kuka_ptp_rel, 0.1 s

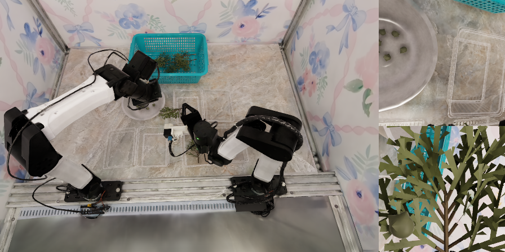R joints 60 97 20 71 40 -99, 278 -43 136, 94 34 -9, 1 23 97, 7. L joints -40 88 76 -49 -5 -50, 302 71 177, 42 -25 -87, 12 -94 33, 12. Camera -169 -39 838, 46 -2 -89, -4 -100 0

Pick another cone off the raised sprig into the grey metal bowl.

R: GRIP(0.0)
L: PTP_REL {A1 1.97, A2 0.44, A3 -1.56, A4 1.81, A5 0.61, A6 3.04}
L: GRIP(0.0)
